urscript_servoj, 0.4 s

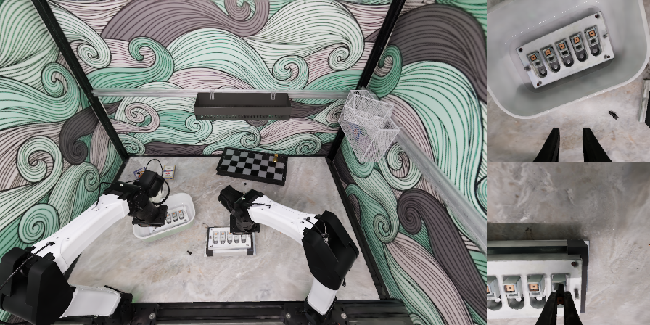R joints 45 99 73 -55 8 44, 258 -75 96, 21 1 -98, 2 -100 0, 7. L joints -16 80 64 -63 -4 -17, 262 236 142, 20 0 -98, 1 -100 0, 23. Camera -123 -65 854, 69 -1 -72, 0 -100 1
servoj([0.7908, 1.7343, 1.2661, -0.9559, 0.1390, 0.7599]) # right
rq_move(235) # right
servoj([-0.2843, 1.3895, 1.1146, -1.1044, -0.0651, -0.2982]) # left
rq_move(191) # left

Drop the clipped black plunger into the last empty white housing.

servoj([0.7927, 1.7434, 1.2654, -0.9366, 0.1365, 0.7604]) # right
rq_move(255) # right
servoj([-0.2843, 1.3894, 1.1146, -1.1044, -0.0631, -0.2982]) # left
